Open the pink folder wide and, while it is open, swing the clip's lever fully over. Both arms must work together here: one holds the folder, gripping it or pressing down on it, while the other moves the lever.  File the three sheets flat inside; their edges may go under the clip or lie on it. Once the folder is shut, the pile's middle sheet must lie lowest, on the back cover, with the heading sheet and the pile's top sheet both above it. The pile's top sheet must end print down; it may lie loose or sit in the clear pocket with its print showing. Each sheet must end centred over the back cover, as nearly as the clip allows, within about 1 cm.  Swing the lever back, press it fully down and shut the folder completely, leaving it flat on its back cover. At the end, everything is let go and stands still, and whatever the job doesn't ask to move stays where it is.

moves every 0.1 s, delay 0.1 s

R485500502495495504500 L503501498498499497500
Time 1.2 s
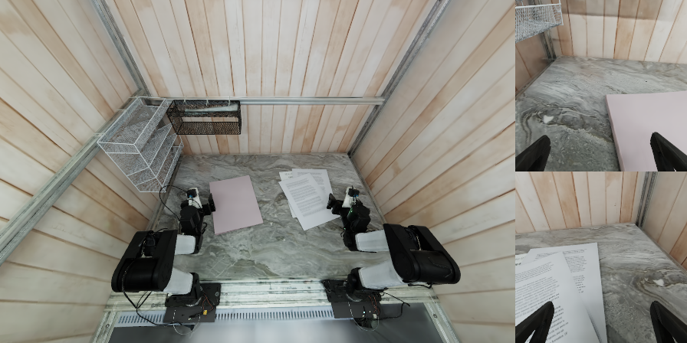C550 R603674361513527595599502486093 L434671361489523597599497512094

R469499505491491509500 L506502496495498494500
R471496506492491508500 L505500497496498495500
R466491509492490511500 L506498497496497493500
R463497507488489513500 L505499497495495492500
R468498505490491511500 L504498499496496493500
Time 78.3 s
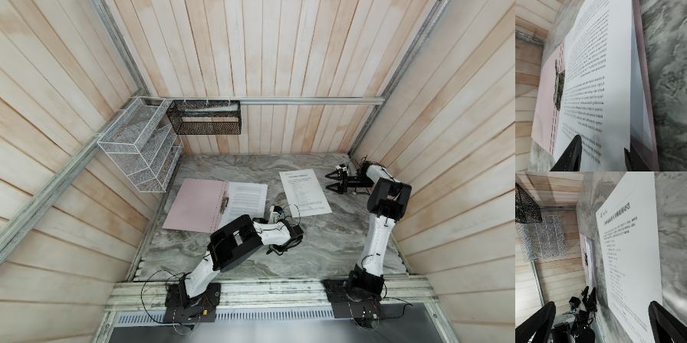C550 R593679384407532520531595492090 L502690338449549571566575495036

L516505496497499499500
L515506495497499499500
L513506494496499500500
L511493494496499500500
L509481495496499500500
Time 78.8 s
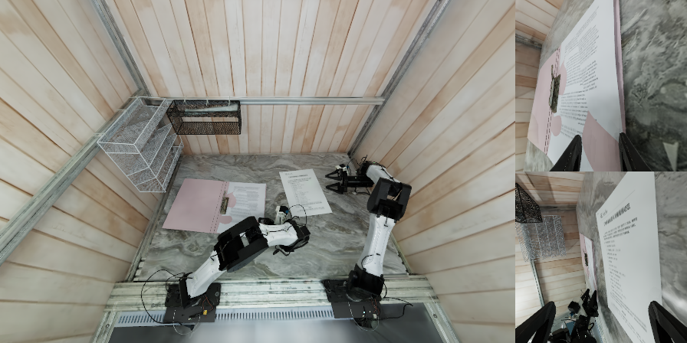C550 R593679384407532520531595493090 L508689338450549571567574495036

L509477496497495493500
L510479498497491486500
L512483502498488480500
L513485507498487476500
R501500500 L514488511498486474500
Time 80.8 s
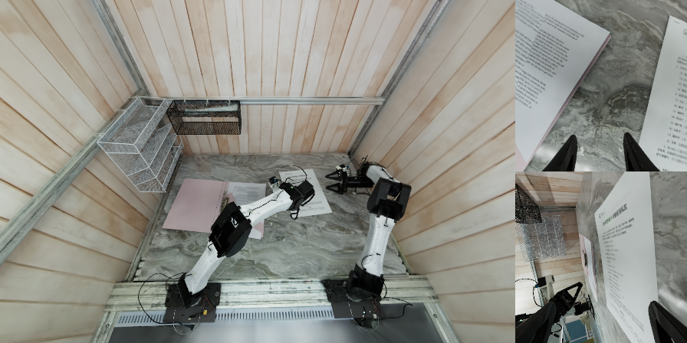C550 R594680384407532520531595492090 L525679359482583553588489546044

R500496500 L529500525501489470500
R500496500 L529500525501489470500
R500495501 L530498526502489469500
R500494501 L532497526502489469500
R500494501 L533497527503489468500
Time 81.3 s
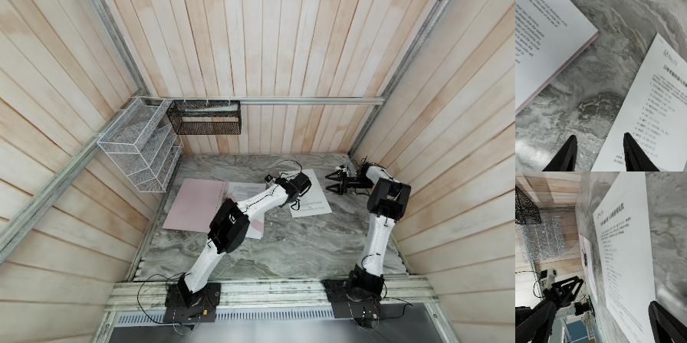C550 R594680384407532520531595491090 L530679366497585553572465560044

R500494501 L532497528503489468500
R500494501 L532497528503489468505
R501495501 L531499528503489469505
R501497501 L528507524503490469500
R500498501 L525512520502491471500
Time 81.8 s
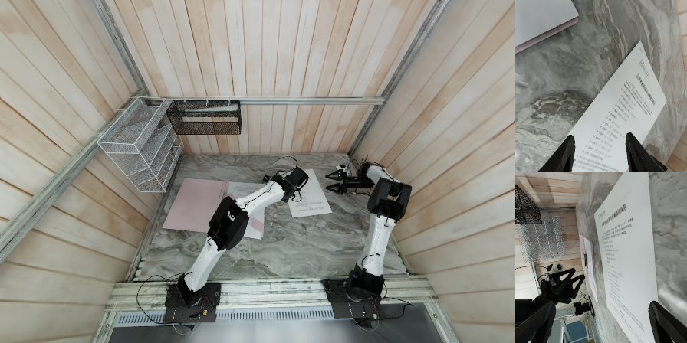C550 R594679384408532520531595492090 L536680374513581557547445569048

L521511515502494476500
R500502501 L520504513503497481500
R500504501 L519501512504500486500
R500506501 L516503509503502490500
R500508501 L513506507502503492500
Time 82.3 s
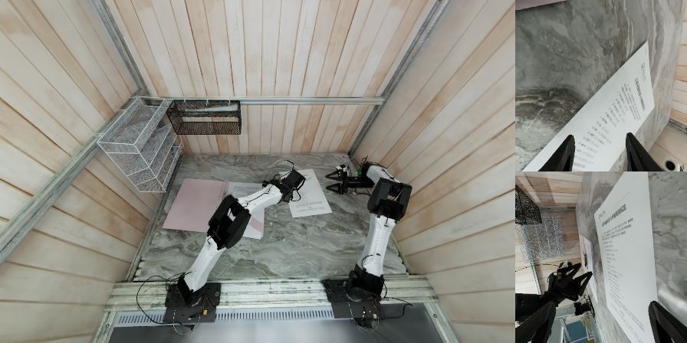C550 R594679384408532521531595492090 L539685376520578559530438572048

R500511501 L512509506502503493500
R500513501 L511511505502503494500
R500514500 L511509506502503494500
R500513499 L511505506502504494500
R499513499 L511502506502504494500
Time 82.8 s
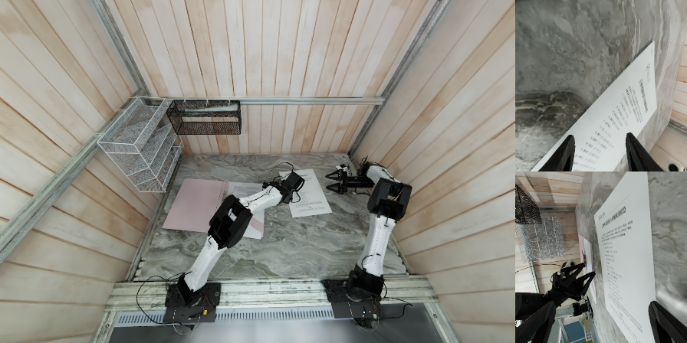C550 R594680385408532521532595493090 L539688376521578559529437572048

R499513499 L511500506502504494500
R499513498 L511500505502504494500
R499513498 L511500505502504494500
R499512498 L510500505501504494500
R499509500 L509499505501503495500
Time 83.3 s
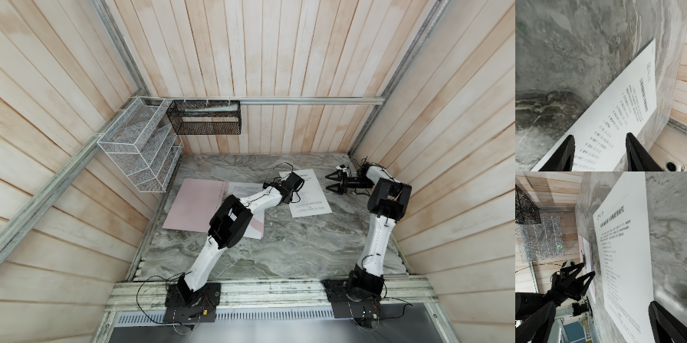C550 R594681385408532521532595493090 L540689376522577559528437572048

R499508500 L507499505502502496500
R500508499 L505499503502502498500
R499506499 L503498501
R499503500
hold
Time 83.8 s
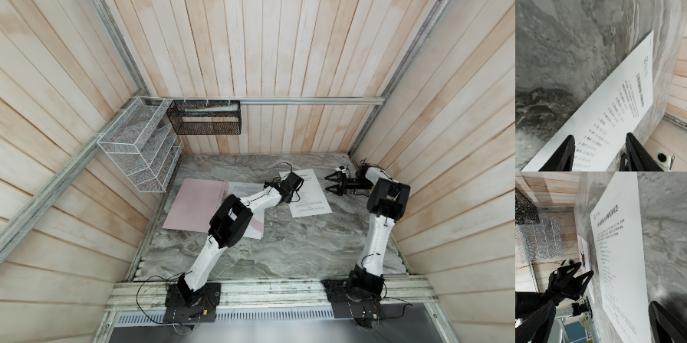C550 R594683384408532521531595492090 L542689378527575560527434571048

hold
hold
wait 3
R500501500 L498503500
R500503500 L497507501499498500500
R500505500 L498509501
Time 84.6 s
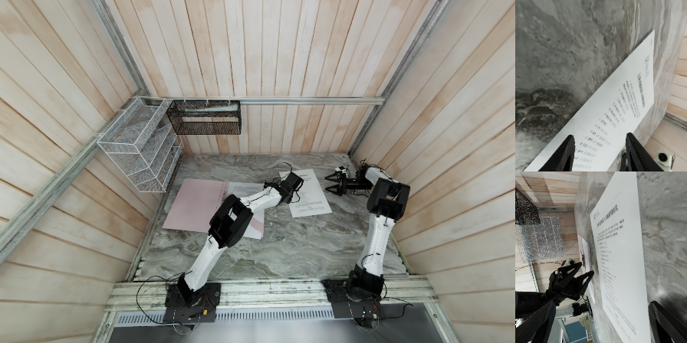C550 R594683384407532521531595492090 L542689378527576559528435571048

R500506500 L499509502
R499505500 L499510502
R499505500 L498511501
R499505499 L498511501
R499506499 L497511500
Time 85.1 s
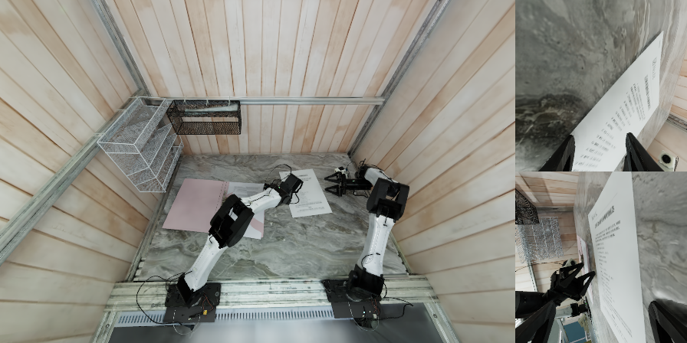C550 R594685385408532521531595493090 L541692377527576559528435571048

R498505499 L498508501
R499504499 L499506502
R499503499 L498505501
R499503498 L498505501
R499503498 L498505500
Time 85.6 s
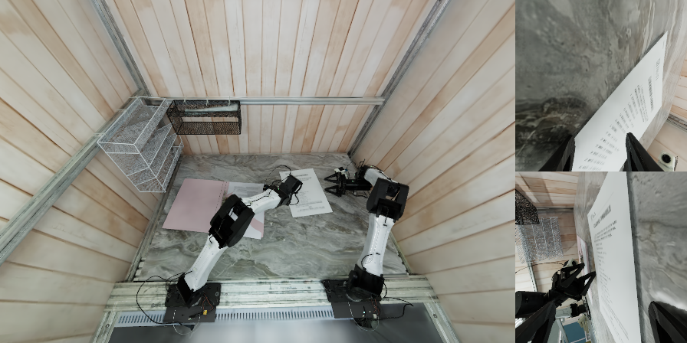C550 R594685385407531521531595493090 L541693377527575560528434570048

R499503498 L498505500
R499503498 L498505500
R499503498 L498505500
R500503498 L498505500
R500503498 L498505500
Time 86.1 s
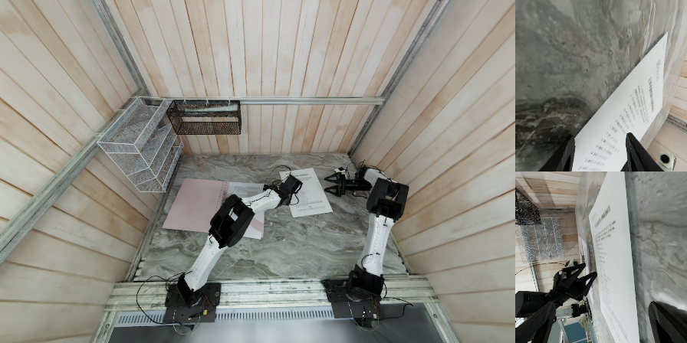C550 R594685385407530522529595493090 L541693377527575560527434571048

R500503499 L498505500
R500503499 L498505500
R501503499 L498505500
R501503499 L498505500
R496503498 L498504499
R491503497 L498504499
R488503497 L498504499
